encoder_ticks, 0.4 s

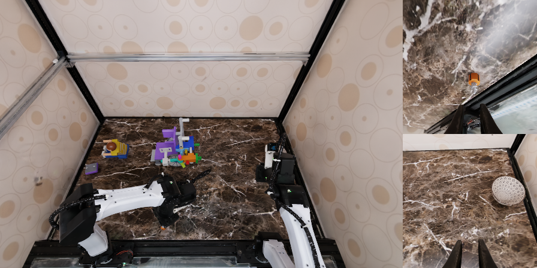R joints -3 49 46 -38 0 -1, 278 -320 210, 76 -3 -65, -4 -100 0, 21. L joints -64 99 68 -73 1 -10, 105 87 78, -11 20 -97, -81 -59 -3, 20. Camera -109 -58 888, 64 -1 -77, 0 -100 1
2015,2602,2568,1621,2044,2041,21,1315,3170,2819,1217,2059,1935,20

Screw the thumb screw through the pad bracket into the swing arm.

2015,2602,2568,1621,2044,2041,20,1310,3171,2818,1201,2074,1941,19
